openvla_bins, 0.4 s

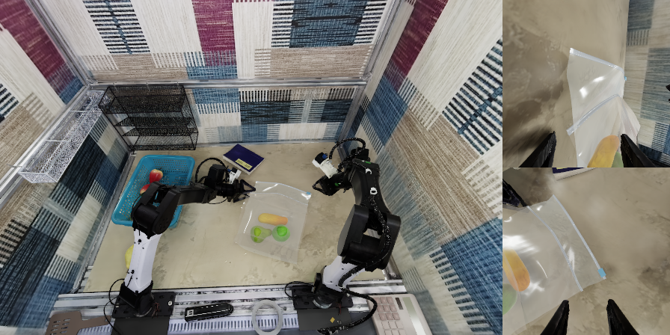R 267 67 866, -44 18 88, 77 -42 48, 36. L -8 115 986, 89 16 42, 44 -53 -73, 61. Camera 883, -2 -62 -79

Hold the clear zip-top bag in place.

128 128 128 128 128 128 100 144 128 129 129 129 128 166
